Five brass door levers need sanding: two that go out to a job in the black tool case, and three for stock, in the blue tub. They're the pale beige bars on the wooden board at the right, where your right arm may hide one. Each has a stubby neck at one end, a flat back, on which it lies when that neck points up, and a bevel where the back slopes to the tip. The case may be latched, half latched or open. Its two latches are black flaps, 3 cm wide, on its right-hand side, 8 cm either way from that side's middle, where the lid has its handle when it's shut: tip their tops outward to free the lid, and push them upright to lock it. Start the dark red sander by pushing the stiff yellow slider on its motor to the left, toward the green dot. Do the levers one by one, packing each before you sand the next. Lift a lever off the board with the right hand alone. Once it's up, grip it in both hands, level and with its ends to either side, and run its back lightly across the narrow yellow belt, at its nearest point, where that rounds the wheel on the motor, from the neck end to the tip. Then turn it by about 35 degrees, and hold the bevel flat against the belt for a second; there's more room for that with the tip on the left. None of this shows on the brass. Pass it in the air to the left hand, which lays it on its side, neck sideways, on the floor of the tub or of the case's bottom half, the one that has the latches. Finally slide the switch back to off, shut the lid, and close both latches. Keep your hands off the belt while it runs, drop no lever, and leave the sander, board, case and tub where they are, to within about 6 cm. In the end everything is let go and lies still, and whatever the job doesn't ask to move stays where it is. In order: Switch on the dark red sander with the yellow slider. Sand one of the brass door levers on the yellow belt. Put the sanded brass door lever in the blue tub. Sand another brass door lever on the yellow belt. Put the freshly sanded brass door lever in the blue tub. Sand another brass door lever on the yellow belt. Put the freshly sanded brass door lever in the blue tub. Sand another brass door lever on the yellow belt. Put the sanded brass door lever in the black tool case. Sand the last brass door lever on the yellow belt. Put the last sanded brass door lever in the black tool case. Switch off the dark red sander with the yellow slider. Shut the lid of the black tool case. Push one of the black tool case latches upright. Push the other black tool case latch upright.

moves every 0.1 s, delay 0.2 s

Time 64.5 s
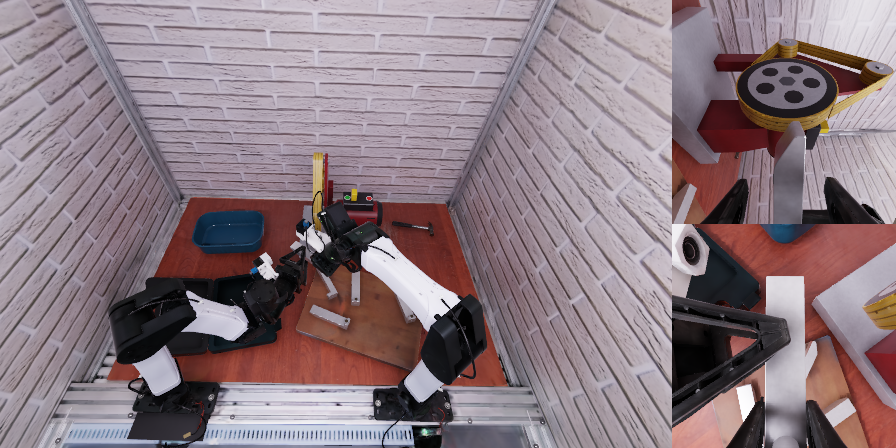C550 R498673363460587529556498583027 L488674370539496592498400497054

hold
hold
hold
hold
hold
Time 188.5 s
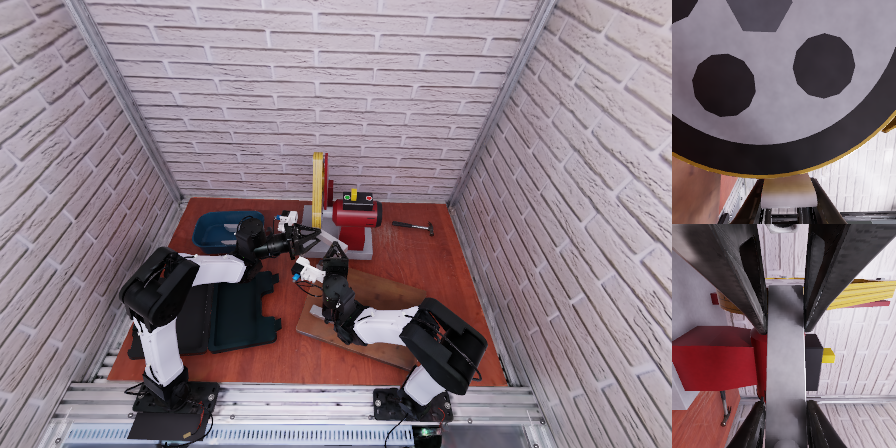C550 R510665372505503600499400503027 L500668382596498529498400499027

hold
hold
hold
R500500502500499499490 L500500502500500500490
R500499503 L500500504499500500490
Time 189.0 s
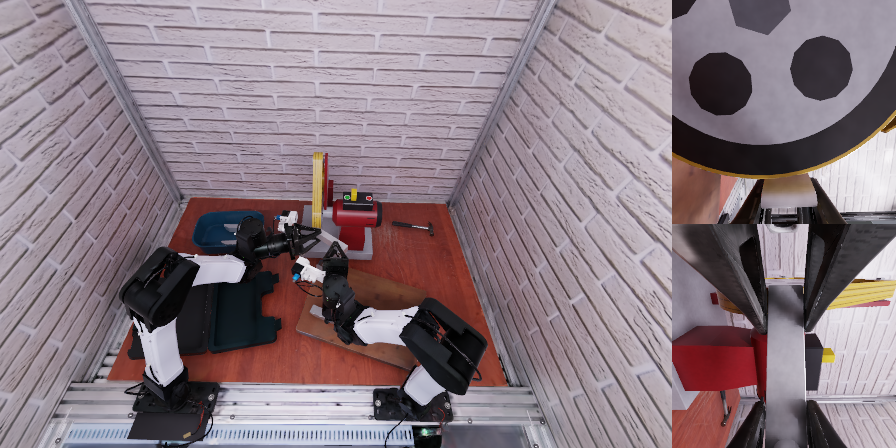C550 R510665372505503600499400503027 L500668382596498529498400499027

R500500505 L500500506
R500500507501499500490 L500500507499500501490
R499501509 L500500508
R499501509 L499501509
R499501507 L499501506
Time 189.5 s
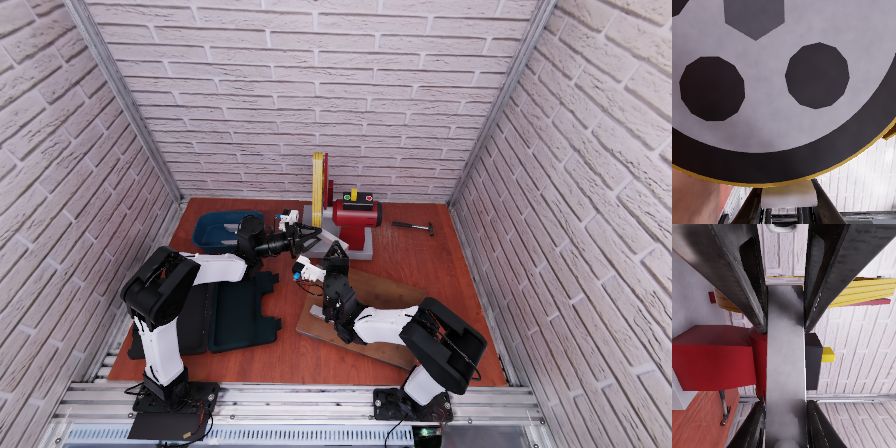C550 R510665373506503600499400503027 L501668382596498529498400498027

R499501504 L499501503
R498500503 L499500503
R498500503 L499500503
R498500502 L499499503
R498499502 L499499502
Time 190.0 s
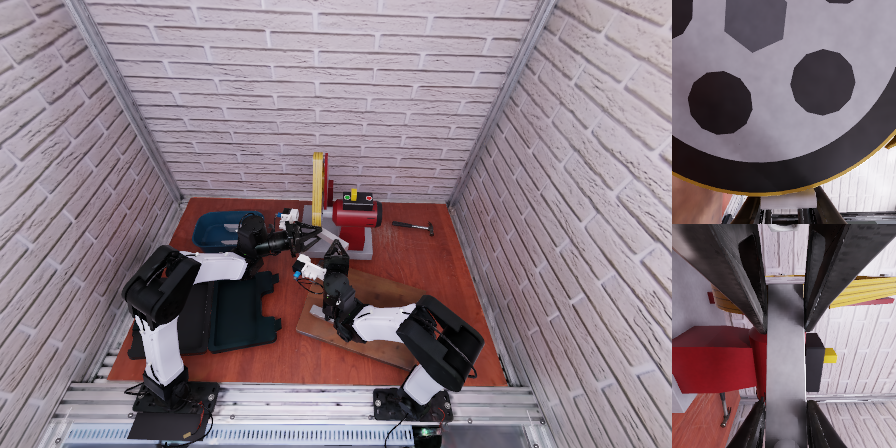C550 R511665374506503600500400503027 L501669383596499529499400498027

R498499502 L499499502
R497499501 L499499502
R500500500500500500490 L500500500500500500490
hold
R500500499
